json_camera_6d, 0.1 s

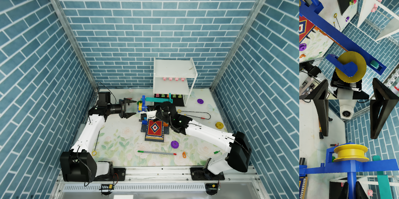R -6 51 764, -65 -30 70, 5 -93 -36, 12. L -92 49 750, 89 -4 44, 5 -98 -19, 70. Camera 892, 0 -63 -78
{"right": {"position": [-0.006, 0.051, 0.764], "rotation": [-0.760, 0.199, -0.618, 0.050, -0.932, -0.360], "gripper": 0.012}, "left": {"position": [-0.092, 0.049, 0.750], "rotation": [-0.443, -0.189, 0.876, 0.051, -0.981, -0.185], "gripper": 0.070}}

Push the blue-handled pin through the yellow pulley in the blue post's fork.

{"right": {"position": [-0.010, 0.052, 0.764], "rotation": [-0.755, 0.196, -0.626, 0.047, -0.935, -0.351], "gripper": 0.000}, "left": {"position": [-0.092, 0.049, 0.750], "rotation": [-0.443, -0.189, 0.876, 0.051, -0.981, -0.185], "gripper": 0.070}}
